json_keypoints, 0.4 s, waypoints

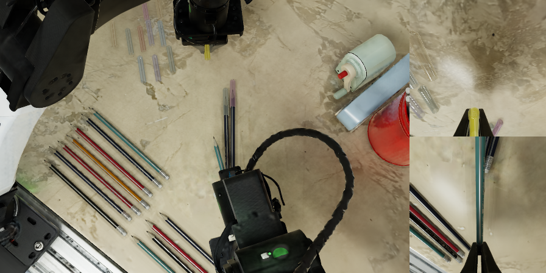R 184 -37 55, 3 7 -100, 79 -62 -2, 6. L 413 209 36, -10 -5 -99, 67 -74 -3, 9. Camera 150 14 756, 19 14 -97, 61 -79 0
{"right": {"points": [180.0, -44.9, 174.8, 173.9, -28.6, 55.3, 194.2, -44.6, 54.9]}, "left": {"points": [425.4, 214.8, 155.1, 423.3, 197.7, 35.5, 403.6, 219.6, 36.3]}}

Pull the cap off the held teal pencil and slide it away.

{"right": {"points": [148.9, -72.1, 164.0, 145.5, -61.9, 44.1, 165.4, -63.6, 45.1]}, "left": {"points": [462.8, 320.7, 152.8, 461.9, 306.3, 33.3, 447.2, 319.9, 33.4]}}
